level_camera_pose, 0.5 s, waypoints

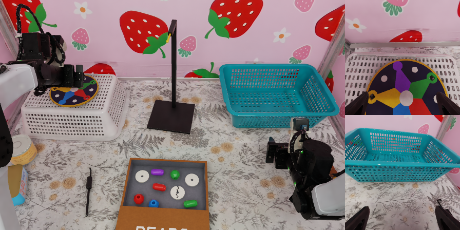R 333 621 483, 14 31 94, 99 -11 -11, 95. L -338 548 689, 2 66 75, 100 0 -3, 94. Camera 714, 0 73 69, 100 0 0
R583655371514531594599489489095 L416637422502566575600500497094

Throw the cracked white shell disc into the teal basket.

L418635426503564577600500495095
